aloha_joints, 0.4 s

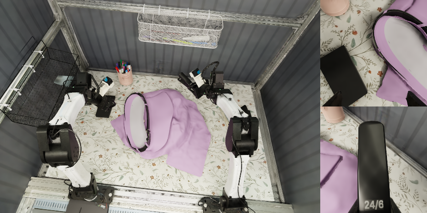R joints 8 128 103 -15 -31 -25, 577 -129 143, 57 61 -56, 74 -68 1, 30. L joints 9 100 80 -44 23 32, 423 304 152, 46 -33 -83, -50 -86 7, 75. Camera -97 4 971, 53 3 -85, 10 -100 3
[0.155, 1.740, 1.388, -0.762, 0.407, 0.566, 0.80, 0.141, 2.232, 1.794, -0.261, -0.537, -0.434, 0.32]

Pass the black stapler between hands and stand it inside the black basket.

[0.103, 1.710, 1.586, -1.056, 0.606, 0.890, 0.64, 0.218, 2.193, 1.858, -0.502, -0.669, -0.609, 0.20]
